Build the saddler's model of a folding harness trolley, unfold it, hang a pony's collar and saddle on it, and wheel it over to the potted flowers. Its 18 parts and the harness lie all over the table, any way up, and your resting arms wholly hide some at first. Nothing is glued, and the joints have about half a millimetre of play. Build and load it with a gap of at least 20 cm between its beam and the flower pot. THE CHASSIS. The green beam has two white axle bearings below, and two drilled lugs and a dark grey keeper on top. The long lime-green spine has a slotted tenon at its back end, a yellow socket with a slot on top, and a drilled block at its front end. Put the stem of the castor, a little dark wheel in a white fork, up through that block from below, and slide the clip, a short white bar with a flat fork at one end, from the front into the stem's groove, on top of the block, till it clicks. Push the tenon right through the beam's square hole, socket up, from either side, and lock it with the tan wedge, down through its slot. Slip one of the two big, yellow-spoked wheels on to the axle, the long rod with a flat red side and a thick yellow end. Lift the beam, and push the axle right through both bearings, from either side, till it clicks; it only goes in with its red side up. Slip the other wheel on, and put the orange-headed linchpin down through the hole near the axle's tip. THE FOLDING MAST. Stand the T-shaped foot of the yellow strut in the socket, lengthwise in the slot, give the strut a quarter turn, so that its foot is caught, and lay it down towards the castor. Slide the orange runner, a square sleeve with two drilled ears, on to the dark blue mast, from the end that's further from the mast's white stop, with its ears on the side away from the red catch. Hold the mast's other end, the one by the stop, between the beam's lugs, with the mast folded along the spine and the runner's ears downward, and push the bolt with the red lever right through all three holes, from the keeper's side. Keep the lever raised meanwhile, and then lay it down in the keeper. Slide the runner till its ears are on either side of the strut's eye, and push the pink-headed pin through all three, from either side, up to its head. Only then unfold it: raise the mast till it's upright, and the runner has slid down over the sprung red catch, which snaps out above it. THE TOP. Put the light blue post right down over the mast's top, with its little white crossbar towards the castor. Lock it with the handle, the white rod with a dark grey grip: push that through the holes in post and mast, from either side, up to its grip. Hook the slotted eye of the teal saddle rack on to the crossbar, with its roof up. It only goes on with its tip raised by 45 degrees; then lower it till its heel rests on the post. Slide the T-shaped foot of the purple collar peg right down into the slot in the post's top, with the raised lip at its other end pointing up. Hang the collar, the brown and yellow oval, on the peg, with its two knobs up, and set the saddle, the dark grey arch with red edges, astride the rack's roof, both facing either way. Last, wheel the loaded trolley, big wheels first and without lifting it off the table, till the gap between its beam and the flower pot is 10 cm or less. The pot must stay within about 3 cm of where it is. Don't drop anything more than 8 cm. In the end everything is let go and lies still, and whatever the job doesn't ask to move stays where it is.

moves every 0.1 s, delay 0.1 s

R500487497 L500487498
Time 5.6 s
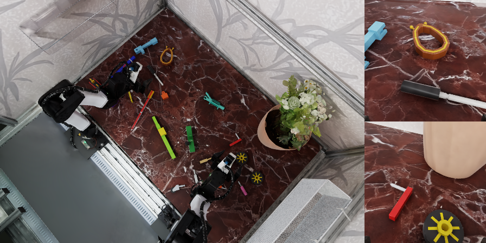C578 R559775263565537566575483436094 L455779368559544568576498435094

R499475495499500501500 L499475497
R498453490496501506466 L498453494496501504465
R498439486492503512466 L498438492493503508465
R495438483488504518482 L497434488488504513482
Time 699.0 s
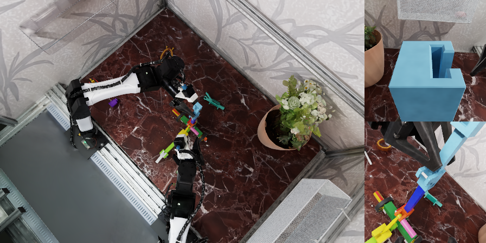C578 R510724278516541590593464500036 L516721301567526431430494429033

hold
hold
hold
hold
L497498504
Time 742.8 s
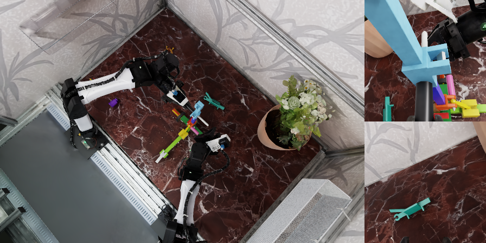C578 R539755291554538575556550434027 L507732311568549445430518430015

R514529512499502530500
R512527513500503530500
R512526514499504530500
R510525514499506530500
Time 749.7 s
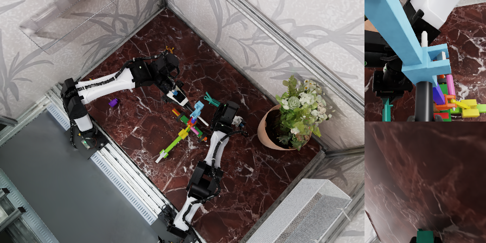C578 R551789326510576564457562434012 L507732311568549445430518430015

R500488500
R500488500
R500488500
R500489501
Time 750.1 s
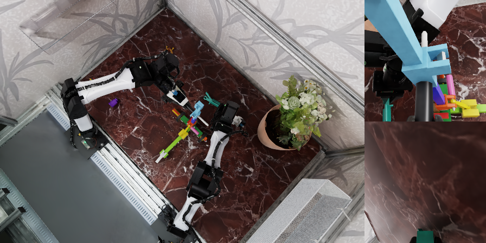C578 R551789326510577563458561433012 L507732311568549445430518430015

R501488502
R501489501
R501489502
R500490502
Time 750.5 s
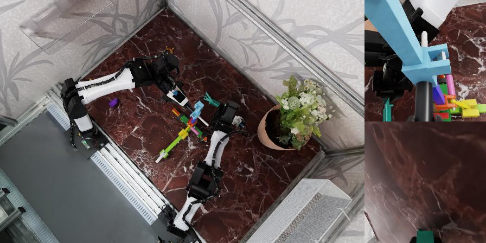C578 R551788326510577563457560433012 L507732311568549445430518430015

R500490502
R500491501
R501492501
R501492501
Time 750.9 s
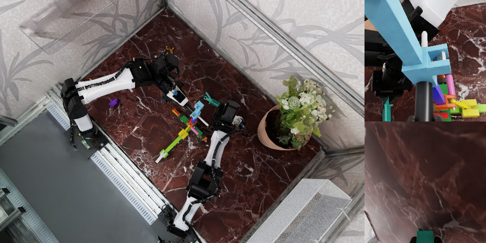C578 R551788326510577563457560433012 L507732311568549445430518430015

R500492501
R500492501
R501493501
R501495501
hold
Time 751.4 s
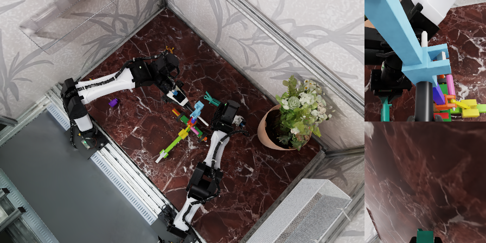C578 R551786326510576564458561433012 L507732311568549445430518430015

hold
R500495499
R499488498
R497478488500501501490
R495469479
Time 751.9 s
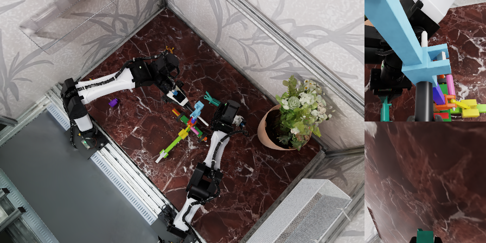C578 R550784326510576564458561433012 L507732311568549445430518430015

R495464461498502501490
R496468446494503501490
R498474436490502501490
R498479433488500501490
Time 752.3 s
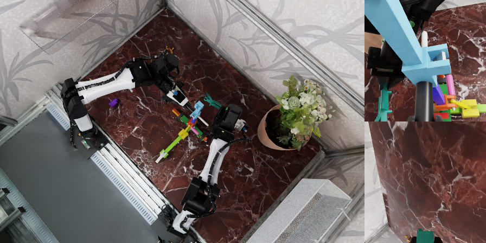C578 R549768316512575565458563435012 L507732311568549445430518430015

R495481433488496500490
R492482432487492500490
R488481435488486498490
R486480438489481496490
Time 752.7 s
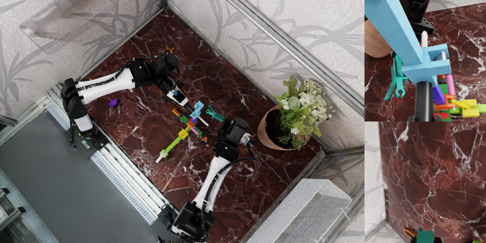C578 R549753298513577562461561431012 L507732311568549445430518430015

R483484447491477495490
R481489455493475494490
R481495466495474494490
R482496473497473493490
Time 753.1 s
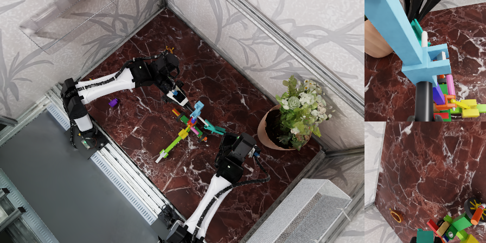C578 R547740283509578562481563425012 L507732311568549445430518430015

R483498480499473492490
R485497484500473492490
R485495489502474491490
R486494491504474490490
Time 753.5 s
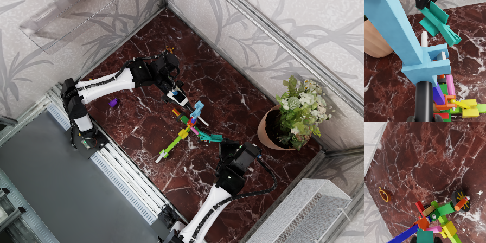C578 R543735277501576565506565424012 L507732311568549445430518430015

R487491495506475489490
R488489497507475489490
R489490499508476489490
R490491500508476488490
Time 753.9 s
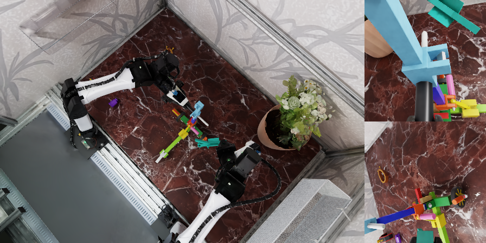C578 R540730275495572569531567433012 L507732311568549445430518430015

R490490501510477488490
R490489502510477487490
R490489504511477487490
R490490505511477487490
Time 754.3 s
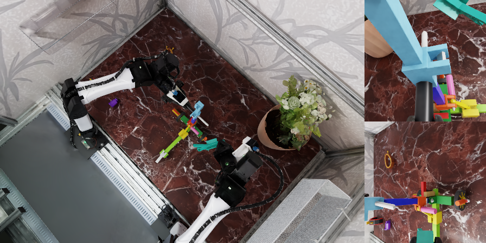C578 R537726274489566574553567448012 L507732311568549445430518430015

R491490506512478486490
R492488506513479485490
R492487507514479485490
R492488508515479485490
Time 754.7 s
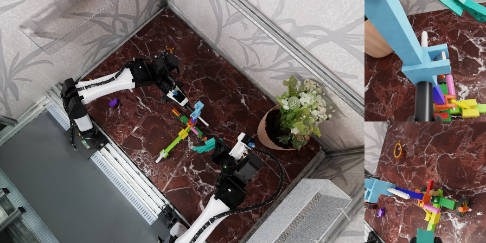C578 R534722275483561578571562467012 L507732311568549445430518430015

R493490508515480485490
R493491508515480484490
R492492508515480484490
R491494509515480485490
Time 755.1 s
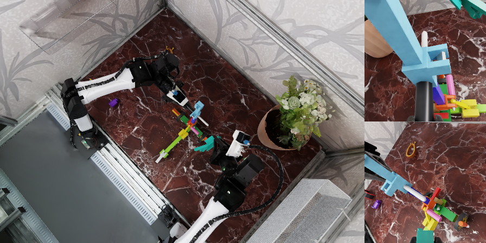C578 R532717276478553582585552490012 L507732311568549445430518430015

R491496509515481485490
R491498509515482485490
R491499508515482485490
R491498509515482485490
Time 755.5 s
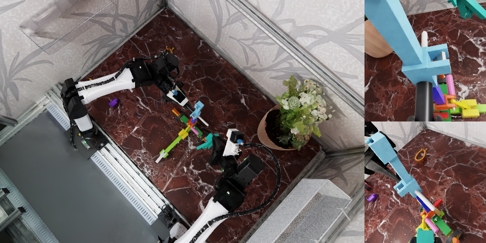C578 R530714278473545585593536511012 L507732311568549445430518430015

R491498509515482484490
R491499509515483484490
R491501511515484485490
R490501513515484485490
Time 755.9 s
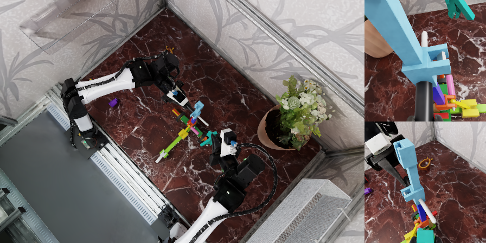C578 R529710279468538587595516528012 L507732311568549445430518430015

R480493511514484486490
R471485508513484486490
R463482502513485485490
R459479497514485484490
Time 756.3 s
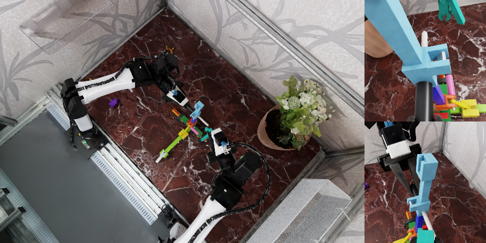C578 R523707282462532587591496541012 L507732311568549445430518430015

R471486497511489488490
R472493499509489489490
R471500502508489489490
R465503504510488487490
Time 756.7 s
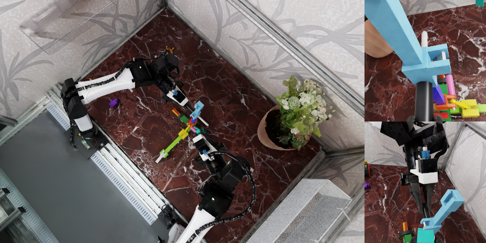C578 R513697279458526587583474549012 L507732311568549445430518430015

R463501504512488485490
R468501506514489484490
R474503509514490484490
R485508511509494489490
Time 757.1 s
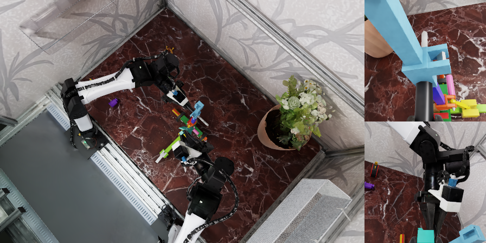C578 R500694278449522583570454555012 L507732311568549445430518430015

R491513513508495490490
R493515514509494490490
R497518514507495491490
R501519514505496493490
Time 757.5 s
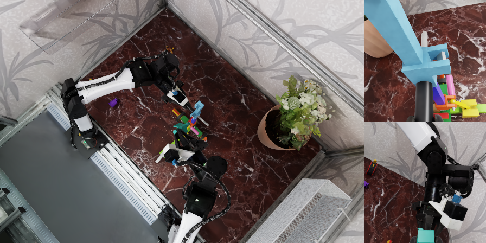C578 R496695279446519582560440553012 L507732311568549445430518430015

R504518513503497496490
R505520513
R505523514
R506524514497498502490
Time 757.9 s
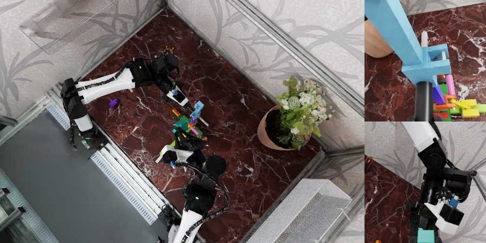C578 R496695281446517582555433549012 L507732311568549445430518430015

R506525514496498503490
R506524513496499503490
R505521511496499503490
R505520510496499503490
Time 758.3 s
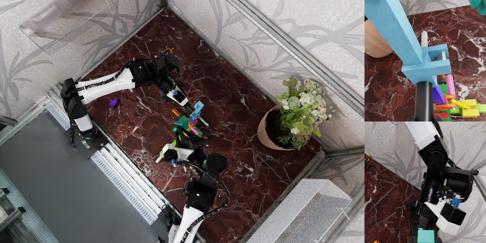C578 R496697282445516582554432549012 L507732311568549445430518430015

R505519509495499503490
R505519509495499503490
R505520509495499503490
R504519509495499503490
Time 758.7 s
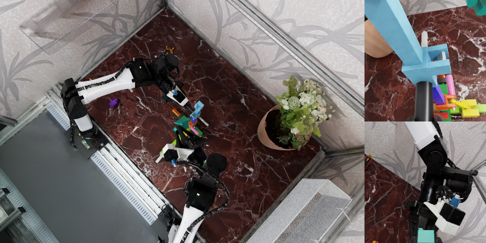C578 R496697282445516582554431549012 L507732311568549445430518430015

R504517507495499503490
R502510504497500502490
R500503501
hold
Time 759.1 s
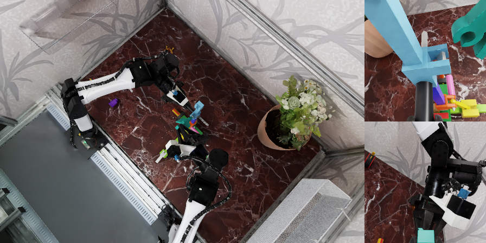C578 R498702284445518581555435552012 L507732311568549445430518430015

hold
R499498499
R499499499
R499499499
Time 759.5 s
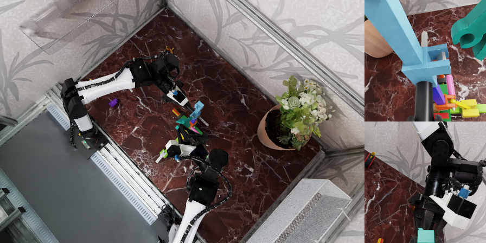C578 R498702285445518581555435552012 L507732311568549445430518430015

hold
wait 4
R499500501
R499502503499499500490
R500503504
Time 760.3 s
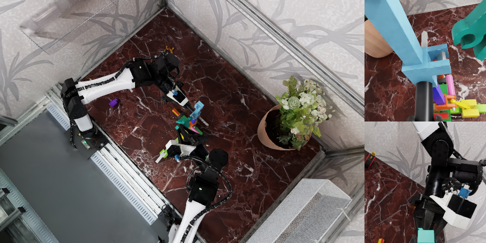C578 R498702284445518581556435552012 L507732311568549445430518430015

R501503505498499499490
R501504506
R501505507498498499490
R501503506
R500500505
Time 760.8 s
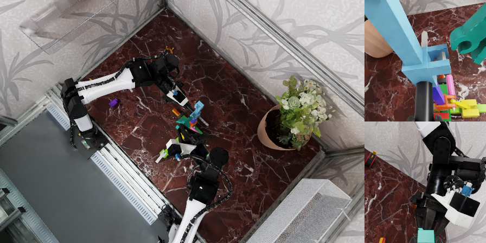C578 R498704285444519581555436553012 L507732311568549445430518430015

R500498504
R500498503
R500498503
R500500503
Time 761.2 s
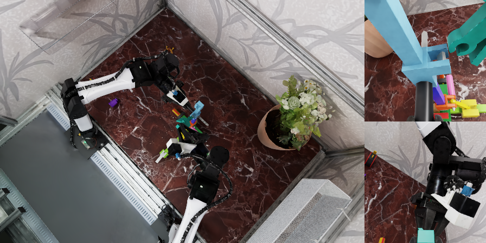C578 R498703286444519580555436554012 L507732311568549445430518430015

hold
hold
hold
hold
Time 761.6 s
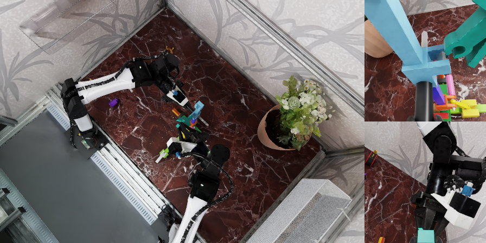C578 R498704286443520580554436554012 L507732311568549445430518430015

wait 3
R499500500500501500490
R499500501
R499500501500502500490
R500500502500503500490
R501500502500503500490
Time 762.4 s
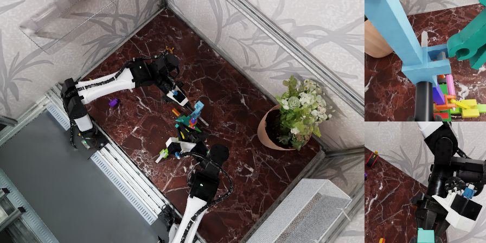C578 R497704286443520580554436555012 L507732311568549445430518430015

R501500501500503500490
R503501501
R504502501
R504503501
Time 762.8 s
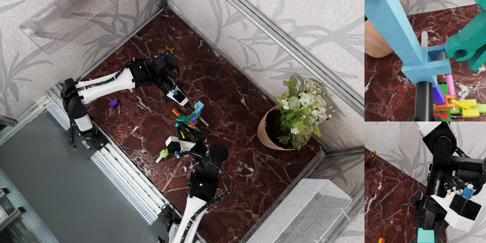C578 R497703287444520580555436554012 L507732311568549445430518430015

R504504501
R504505501
R504506501
R505507502
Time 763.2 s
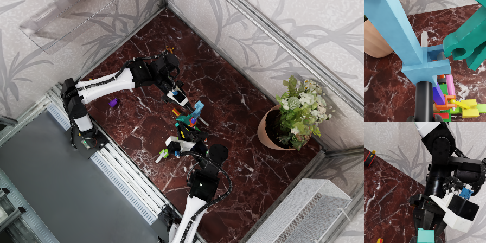C578 R498703287444520581554435554012 L507732311568549445430518430015

R505508502
R506509502
R506510502
R505511502
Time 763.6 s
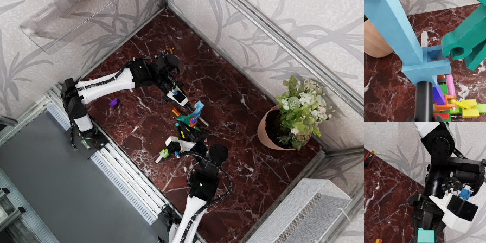C578 R498703287444519581554435553012 L507732311568549445430518430015

R504510502
R504509502
R505508502
R505508502
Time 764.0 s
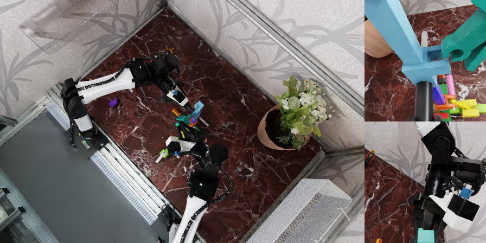C578 R498703287444519581554435553012 L507732311568549445430518430015

R504508502
R504506501
R503503501
R503503500
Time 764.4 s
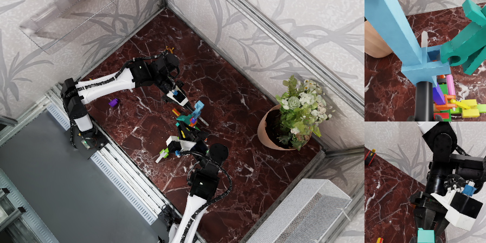C578 R498705288444520581554435553012 L507732311568549445430518430015

R502502500
R502502501
R502503501
R502502501
R502502501
R501502501
R501502500
R501502500
R501502500
R501502500
R501502500
R501502500
hold
R501502500
hold
R501501500
R501500500
hold
R502500500
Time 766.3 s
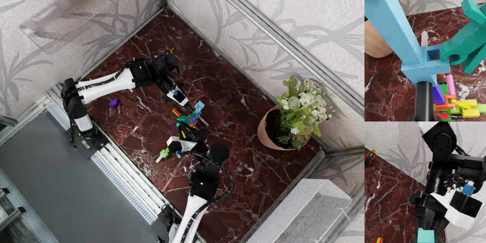C578 R498705288444519580555435553012 L507732311568549445430518430015

R502500500499501501490
R502501500
R503501501
R503501501499502501490
R502501501
R501502501
R500501501
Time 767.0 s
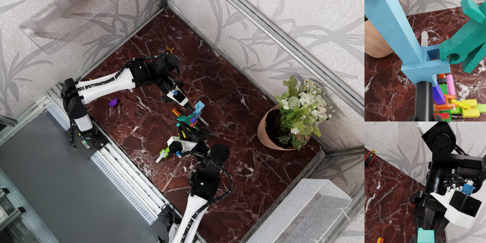C578 R499705287444519580555436554012 L507732311568549445430518430015

R500501502
R501501502
R503500502
R503501501
R503501500
R502502500
R501502499
R500502500
R499503500
R499502501
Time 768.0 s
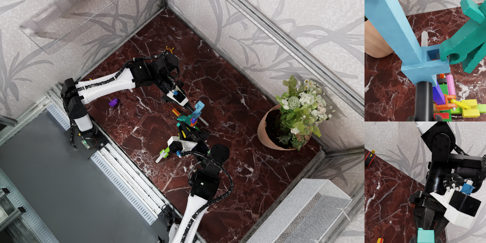C578 R499705287444519581555436553012 L507732311568549445430518430015

R499502502
R500502502
R501502502
R502502502
R503503502
R503503502
R503503502
R502503502
R502503502
R503503502
R502502501
R502503501
R502503501
R502502501
R502503501
R502502501
R502502501
R502502501
R498498499
R495494496500500500490
R493491494
R491488493
R491488493
